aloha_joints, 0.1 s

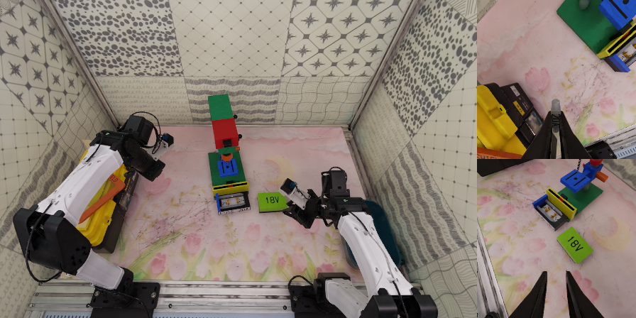R joints 2 61 44 -46 -34 -49, 234 -201 153, 35 57 -74, 85 -52 0, 28. L joints -12 90 85 -67 -1 22, 337 237 200, 31 -7 -95, -55 -83 -12, 11. Camera -120 -50 883, 60 2 -80, 2 -100 0
[-0.213, 1.572, 1.486, -1.170, -0.025, 0.386, 0.12, 0.027, 1.062, 0.762, -0.807, -0.600, -0.861, 0.31]

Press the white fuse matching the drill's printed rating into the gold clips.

[-0.348, 1.537, 1.425, -1.146, -0.080, 0.387, 0.00, 0.027, 1.062, 0.762, -0.807, -0.600, -0.861, 0.30]
